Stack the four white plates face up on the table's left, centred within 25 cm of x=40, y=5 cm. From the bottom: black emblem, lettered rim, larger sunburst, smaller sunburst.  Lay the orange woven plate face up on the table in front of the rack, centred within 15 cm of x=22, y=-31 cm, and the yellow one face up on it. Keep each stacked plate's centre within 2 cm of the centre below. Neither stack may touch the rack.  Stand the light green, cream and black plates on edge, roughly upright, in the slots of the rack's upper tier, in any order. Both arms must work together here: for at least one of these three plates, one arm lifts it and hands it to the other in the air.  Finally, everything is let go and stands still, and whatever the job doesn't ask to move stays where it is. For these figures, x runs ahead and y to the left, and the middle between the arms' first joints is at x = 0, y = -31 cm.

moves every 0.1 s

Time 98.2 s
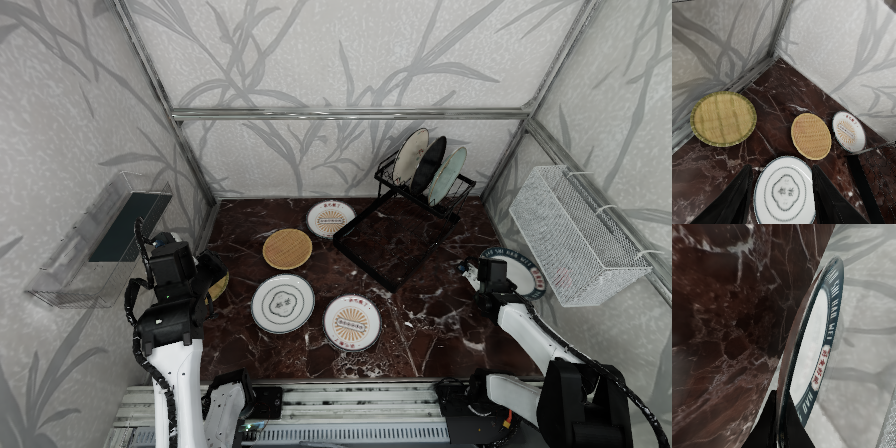C550 R625700354560563549547423542005 L424651346479556580580462547047

R482498493499493501495
R470496487499489501495
R463497480498486500495
R461502473496486500495
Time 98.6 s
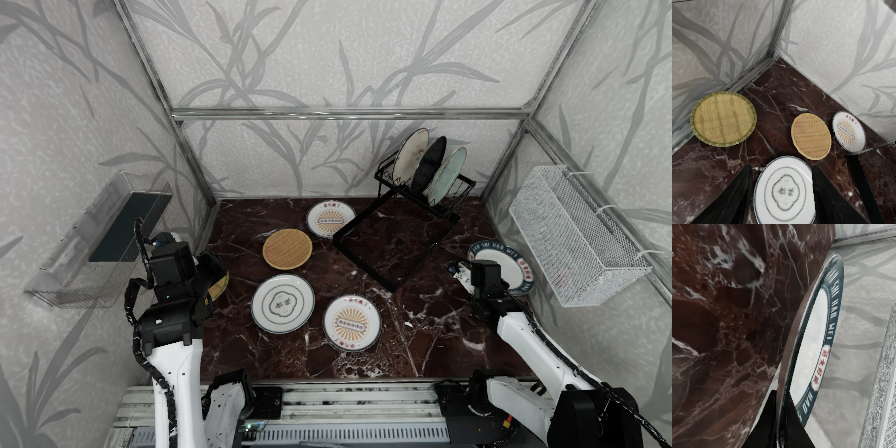C550 R617695355553561559542421544005 L424651346479556580580462547047

R463508469494487500495
R466509467493488499495
R469508467493489497495
R484510473493495497495
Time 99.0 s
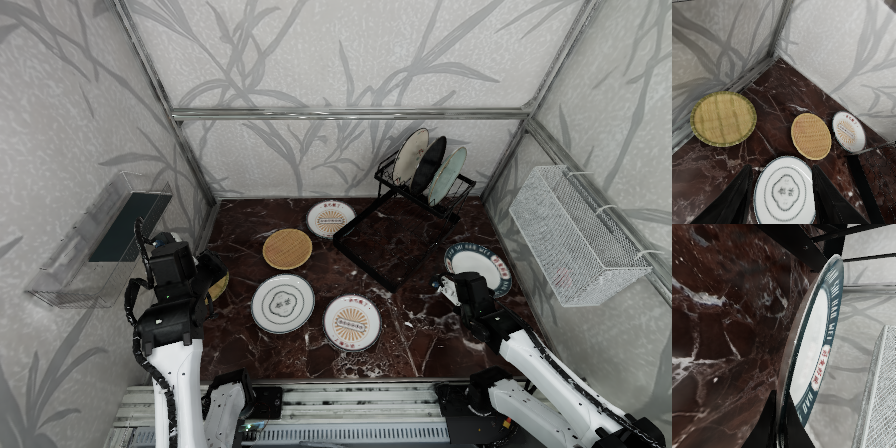C550 R600693350538561569533421552005 L424651346479556580580462547047

R486510475494496496495
R483507476495495496495
R477503476496492495495
R473501479498490496495
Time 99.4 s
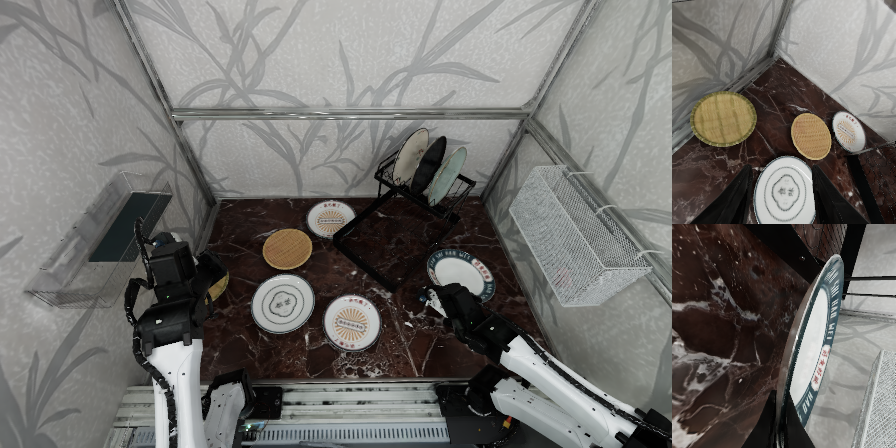C550 R588694344527564572522423560005 L424651346479556580580462547047

R475497483499490496495
R480495488500492496495
R478494492501491496495
R475495495501489496495
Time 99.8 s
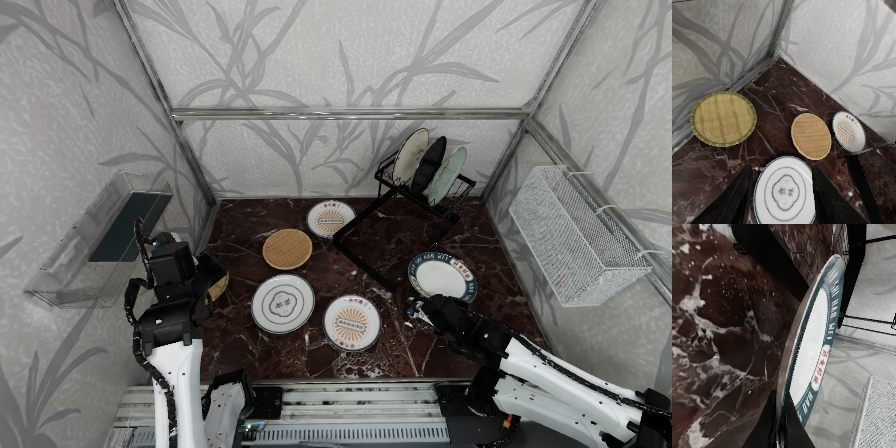C550 R577694341516564575513423562005 L424651346479556580580462547047

R480496497501491496495
R477495502502489497495
R471495507503486498495
R474495507503487498495
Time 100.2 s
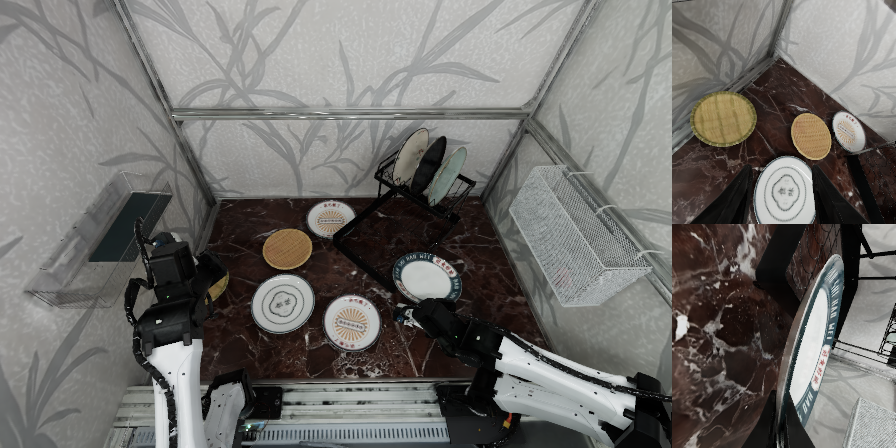C550 R567693340505563578501422563005 L424651346479556580580462547047

R468495508503484500495
R462495509503481500495
R467497508502484500495
R463497508502481500495
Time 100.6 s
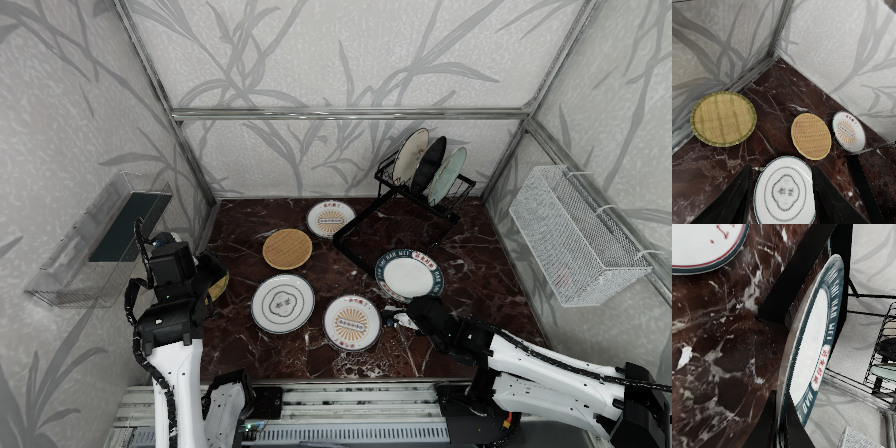C550 R558693342494561579492421561005 L424651346479556580580462547047

R459496509502479501495
R465495507502482502495
R461494508502481502495
R456492508503479503495
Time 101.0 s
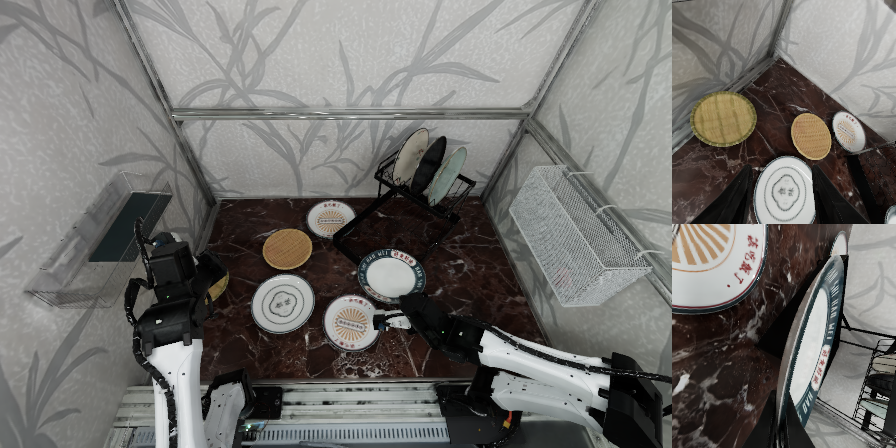C550 R547694344479562576479421558005 L424651346479556580580462547047

R461492508503482503495
R457491507503481504495
R454489507504480504495
R457489507503482505495
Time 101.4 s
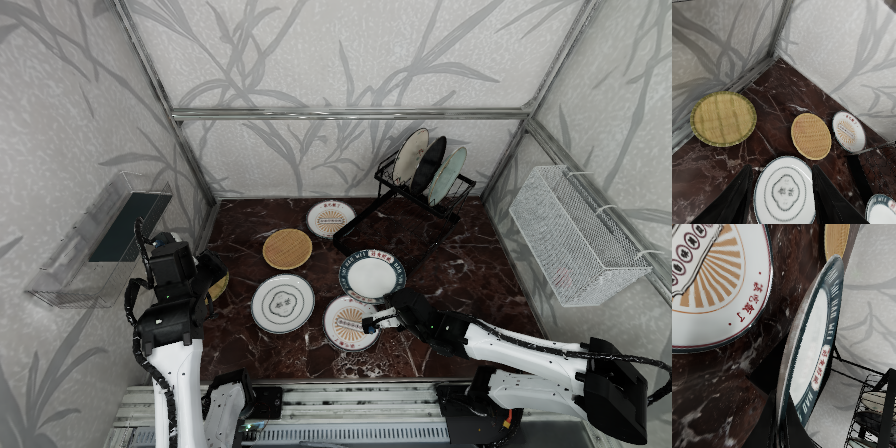C550 R535695346466562571469422554005 L424651346479556580580462547047

R454490505503481505495
R451490504503480505495
R451490503503480505495
R449491501503480505495
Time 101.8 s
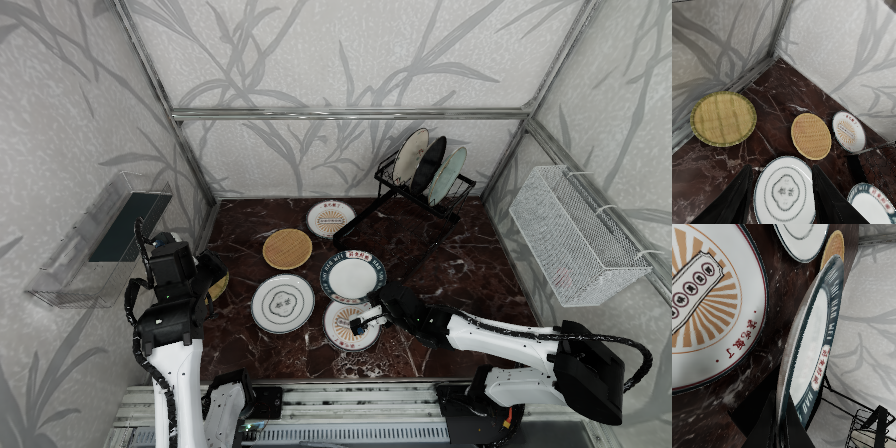C550 R523696347455562564460422548005 L424651346479556580580462547047

R447491499503479506495
R446491498502479506495
R446492497502479506495
R446491496502479506495
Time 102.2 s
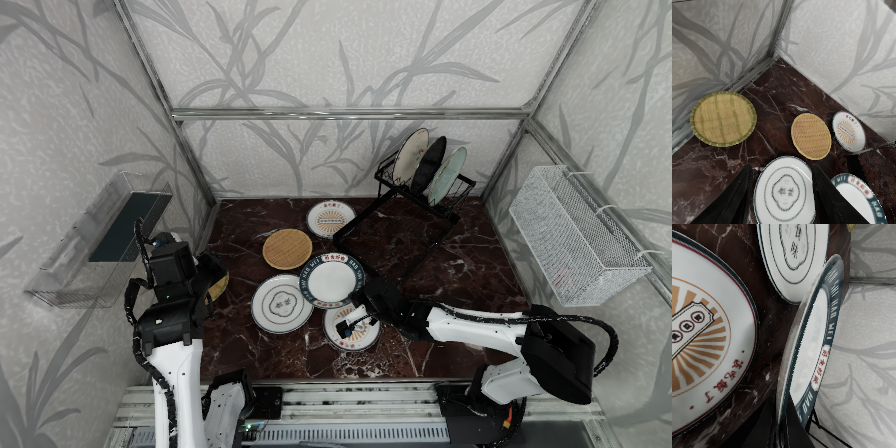C550 R509698347444562555453421540005 L424651346479556580580462547047

R444492495502479506495
R458492495501484506495
R459492494501484506495
R457493494501483505495
